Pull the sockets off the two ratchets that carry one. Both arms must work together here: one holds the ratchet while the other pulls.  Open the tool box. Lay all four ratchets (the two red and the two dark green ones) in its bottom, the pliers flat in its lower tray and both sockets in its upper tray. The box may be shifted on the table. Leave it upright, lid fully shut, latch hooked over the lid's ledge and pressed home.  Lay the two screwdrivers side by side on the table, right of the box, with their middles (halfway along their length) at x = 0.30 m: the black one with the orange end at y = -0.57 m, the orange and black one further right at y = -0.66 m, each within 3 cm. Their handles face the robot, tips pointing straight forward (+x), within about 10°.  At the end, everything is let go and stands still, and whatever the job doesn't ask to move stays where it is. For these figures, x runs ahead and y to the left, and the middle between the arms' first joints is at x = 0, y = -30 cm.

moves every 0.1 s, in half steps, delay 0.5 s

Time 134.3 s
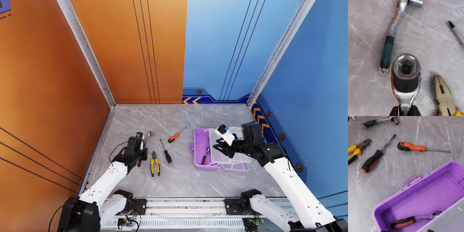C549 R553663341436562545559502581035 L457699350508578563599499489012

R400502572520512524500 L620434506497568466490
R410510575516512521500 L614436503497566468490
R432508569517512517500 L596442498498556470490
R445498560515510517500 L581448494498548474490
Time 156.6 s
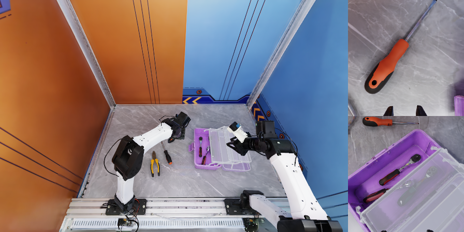C549 R575665344454573550571497570034 L506695374507589545599500485021

R490498499500498506500 L384504501502532500500
R490498499500498506500 L392506495502534500500
R490496499500498506500 L418502495502532498500
R490496499500496506500 L440500495502530496500
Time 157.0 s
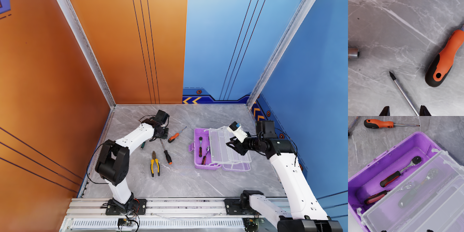C549 R575665345453573550571498571034 L481696376508590543598501479026

R490496499502496506500 L477498492502526494500
R490496499502496506500 L501498488500520494500
R490498499502496506500 L515498487501516492500
R490498499500496506500 L515500487501512492500
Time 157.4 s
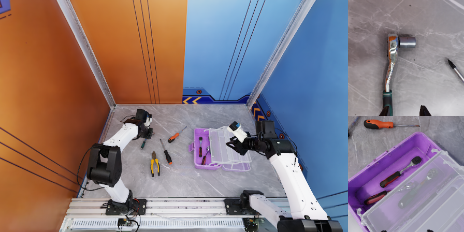C549 R574665345453572550571498570034 L458698377508591540596504472026

R490498499 L515498487501510492500
R492496499 L513500487501508492500
R492496499 L513500487501508492500
R490496499 L513500487501508492500
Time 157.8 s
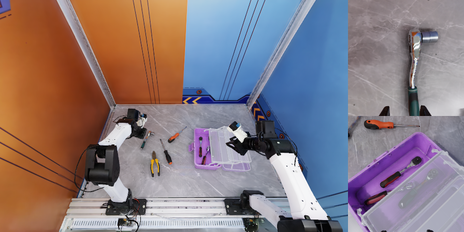C549 R574665345452572550571498570034 L451698378510591540594505465026

R490496499 L513498487501508492500
R490496499 L513500487501506492500
R492496499 L513500487501506492500
R492496499 L513498487501506492500
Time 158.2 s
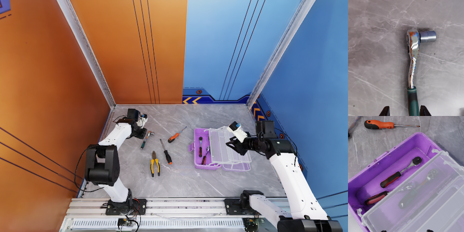C549 R574665345452572550571498570034 L451698378510591540593505464026

R492496499 L513498489501506492500
R490496499 L513498489501506492500
R490496499 L513498489501506492500
R490496499 L513498489501506492500
R492496499 L513498489501506492500
R492496499 L511498489500506494500
R492498499 L508496495500504494500
R492498499 L504496498
R494498500
R494498500
R494498500
R494498500
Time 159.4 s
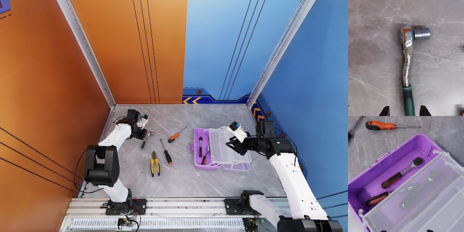C549 R574665345451572550571499571034 L453698376513591539593503462026

R494498500
R496498500 L506524521
R496498500 L513552539
L518574554
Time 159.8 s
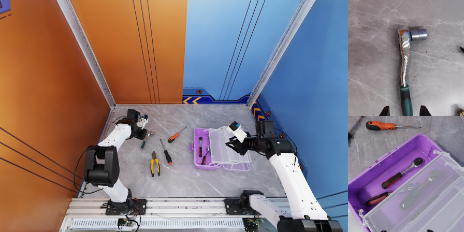C549 R574665345451572550571499571034 L453698376514591539592502461026

L521588562
L518576550
L515562541508498501500
L508546529510496501500
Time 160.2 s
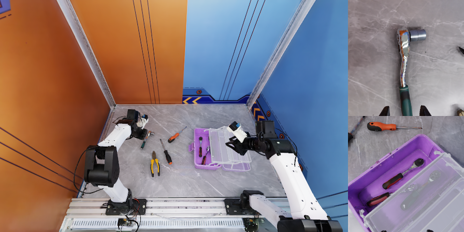C549 R574664344451571550570499571034 L453699377515591539592502461026

L505544518506496500500
L505542512
L505536510
L503532508
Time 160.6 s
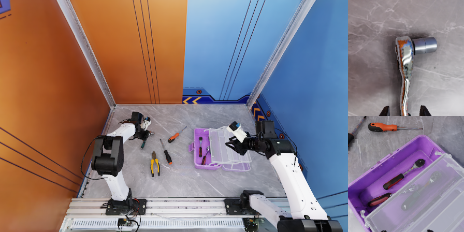C549 R573664344450571549570500572034 L455711382515592537592501460026

L504532504
L504532504
L504534502
L504534502
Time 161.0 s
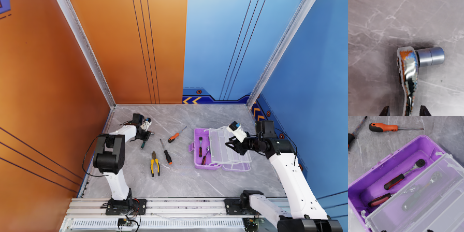C549 R573664344450571549570500572034 L455715384515590540592502460026

L504534500
L504530500496496502474
L504526500496496502474
L504524500498496502491
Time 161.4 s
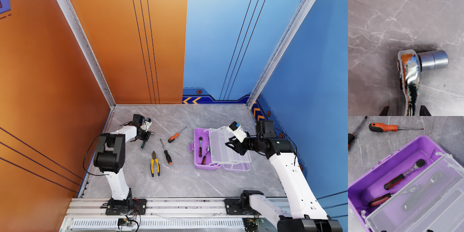C549 R573664344450571549570500572034 L455717385515590541592502460026

L502524498496496502493
L502524498496496502493
L502524498496496502493
L502524498
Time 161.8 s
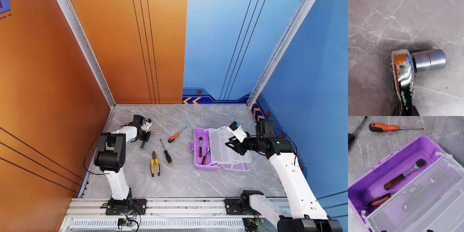C549 R573664344450571549570500572034 L455718385516590541592502460009

L502524498
R456494502507496507500 L502484498
R411488503515492515500 L502446498
R377484504520490522500 L506410495
R379478512524498526500 L510378495
R381470527526504530500 L530362482502504494493
R383466533527506532500 L547368464499510488493
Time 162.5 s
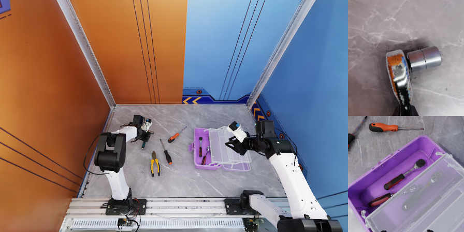C549 R573664344449571549569500572034 L455718385516590541592502460008

R383462539529508534500 L576392432491518481493
R378462542529506534500 L598412410486524475493
R383476553525508532500 L611420399484526471493
R389486559526510528500 L615418397485528467493
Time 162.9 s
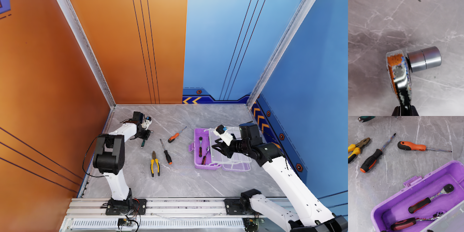C549 R552664341436563545558502581034 L456709384515591538592501460008

R406502571520514524500 L608418402485524467493
R416512573518514520500 L602422408485524467493
R436508569517514517500 L586430425488518471493
R449500560517514515500 L571434440492514475493
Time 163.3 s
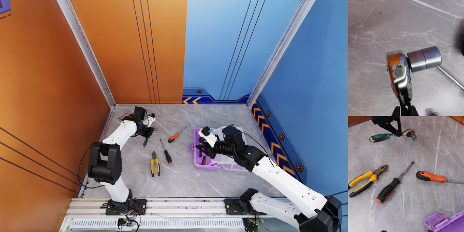C549 R531664342426551545553502585034 L467694375525591533587494452008

R469476542517512515500 L547446466495508482493
R484460529517510515500 L527456484499504486493
R492452523515510513500 L516466495501500490493
R496456520513508513500 L512470499501500490493
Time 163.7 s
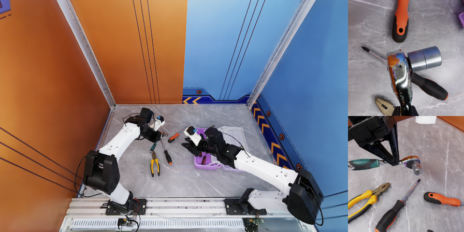C549 R516670348424546546552502585034 L481687361539589523579480442008

R497460518511508511500 L512470499503500490493
R497462516511508511500 L512470501503500492493
R497462516511508511500 L514470501503500492493
R497464516511508511500 L512470501503500492493
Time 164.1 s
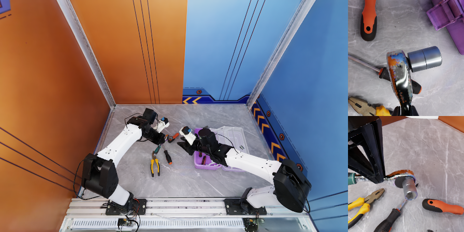C549 R510675353424544548554501584034 L489682354547587516573472438008

R497464516509508509500 L512470503505500492493
R499466516509508509500 L512468503505500492493
R499466514509506509500 L512468503505500492493
R499466514509506509500 L512468503505500492493
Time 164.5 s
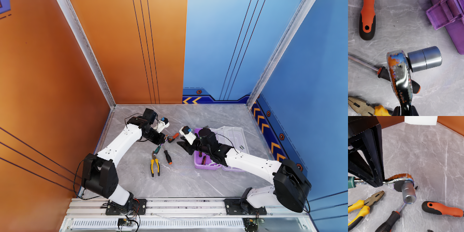C549 R510675353424543549554501584034 L489682354547587515573471439008

R499468514509508509500 L512468503505500492493
R499466516509508509500 L512470503505500492493
R499468516509508509500 L512472503505502492493
R499466516509508509500 L508482499502502494493
R499466516509508509500 L506488498
R499466516509508509500 L506490498
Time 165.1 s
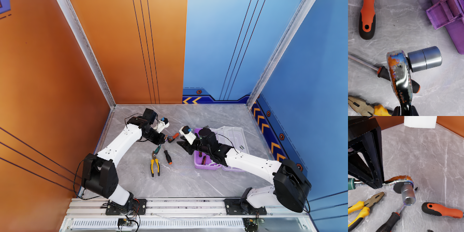C549 R510674353424542549554501584034 L489682354547587515574471439008

R499466516509508509500 L506490498
R499468516509508509500 L506490498
R499468514509506509500 L506490498
R497472510507504507500 L506490498
